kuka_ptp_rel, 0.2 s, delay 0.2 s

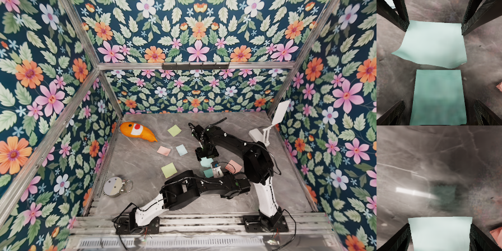R joints 39 124 102 -68 0 27, 322 -41 58, 0 0 -100, 23 -97 0, 73. L joints -75 133 99 -58 -46 -95, 227 -81 29, 69 21 -69, 31 -95 3, 91. Camera -122 62 893, 64 0 -77, -1 -100 -1

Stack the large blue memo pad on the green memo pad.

R: GRIP(69.7)
L: PTP_REL {A1 -0.08, A2 -0.14, A3 -0.04, A4 0.06, A5 -0.07, A6 -0.13}
L: GRIP(92.5)
